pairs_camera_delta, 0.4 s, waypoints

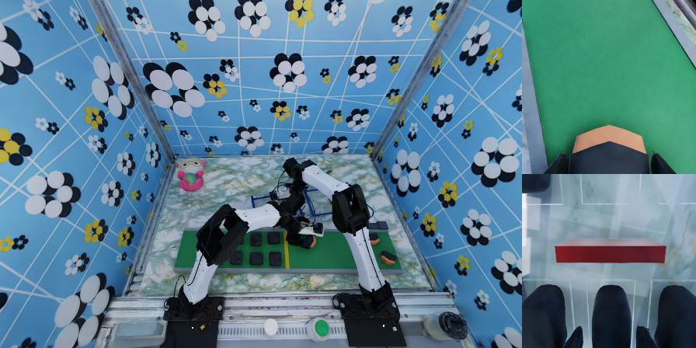R 139 137 1006, -15 66 74, -19 -75 63, 39. L 191 267 865, 66 64 39, -34 72 -60, 63. Camera 893, -1 -63 -77

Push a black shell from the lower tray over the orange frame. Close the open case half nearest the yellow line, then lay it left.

R: position x=+0 y=+0 z=+0 grip=-28 | L: position x=+0 y=+0 z=+0 rotation rx=-0.5 ry=+0.3 rz=+0.4 grip=-25
